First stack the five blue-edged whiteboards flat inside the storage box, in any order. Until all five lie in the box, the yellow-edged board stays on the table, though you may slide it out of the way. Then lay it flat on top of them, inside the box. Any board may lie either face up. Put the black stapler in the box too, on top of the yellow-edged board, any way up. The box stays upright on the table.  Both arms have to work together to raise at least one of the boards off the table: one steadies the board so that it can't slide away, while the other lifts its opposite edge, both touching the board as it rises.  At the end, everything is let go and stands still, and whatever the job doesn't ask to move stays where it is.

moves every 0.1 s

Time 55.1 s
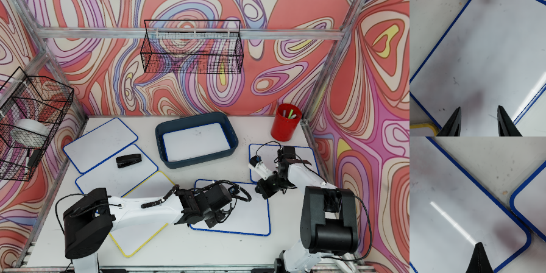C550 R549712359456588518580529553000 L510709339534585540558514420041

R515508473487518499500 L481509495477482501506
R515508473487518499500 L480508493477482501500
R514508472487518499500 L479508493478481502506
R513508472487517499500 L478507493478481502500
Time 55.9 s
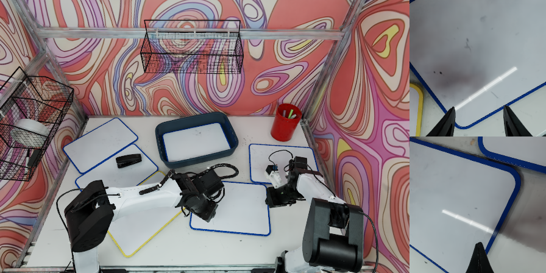C550 R557714348462591516592536515000 L500711336524596515585487449054

R510509470487517500500 L482503490479480502506
R509509470487517500500 L484504491479481501505
R507508473489514500500 L486508493483485501506
R504507478491510499500 L489512495487489501500
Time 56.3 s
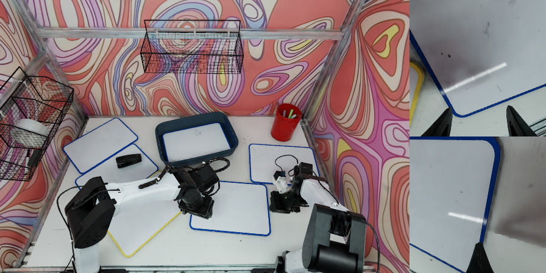C550 R560715343464592515593537497000 L497712335523597503593479468062

R502506482493507499500 L490513495490493502500
R502506484493505499500 L490515495491495502500
R502505484494504499500 L489516496492496503500
R502505485494503499500 L489516497493497503500
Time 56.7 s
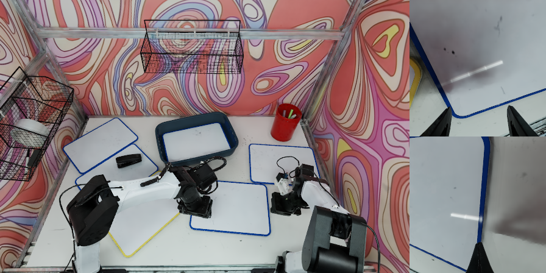C550 R561715341465592514592537490000 L496715334523597498594477475062

R501505484495502499500 L490515497494497502500
R501506484495502499500 L490515497495498502500
R500506485495502499500 L491512497495498502500
R500505487495501499500 L493509498496499502500
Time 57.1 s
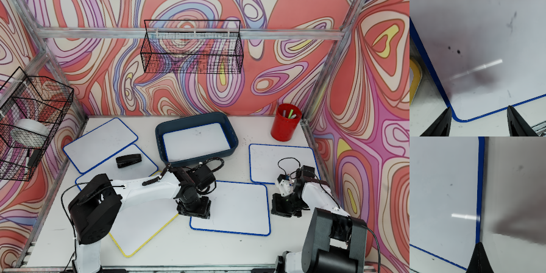C550 R561716340465593514592537488000 L495717334523597495595477478062

R500505488495500499500 L493507498497500502500
R500504489496500499500 L494506498
R500504489496500499500 L494505498
R499504490496499500500 L493505498
